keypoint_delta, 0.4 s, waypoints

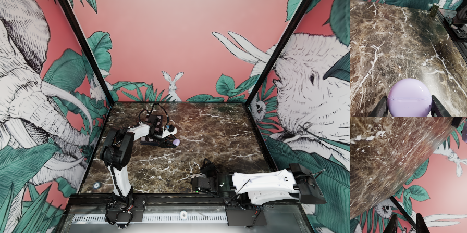R 180 738 290, 0 51 86, -63 -67 39, 21. L 4 771 424, 88 44 -15, -8 -17 -98, 49. Camera 880, 1 77 63, 100 -1 0

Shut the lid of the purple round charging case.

R500500500497496502503502499 L462486518477554554464541473
